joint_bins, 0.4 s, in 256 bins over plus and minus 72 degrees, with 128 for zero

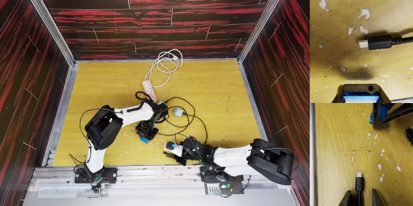R joints 61 69 4 25 -10 -8, 102 -57 16, 21 75 -63, 96 -28 -1, 28. L joints -51 114 78 -69 5 -19, 175 69 28, -24 17 -96, -52 -85 -2, 40. Camera -143 12 951, 50 0 -86, -1 -100 -1

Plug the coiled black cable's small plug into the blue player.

129 135 128 134 129 129 76 130 114 110 150 141 60 0
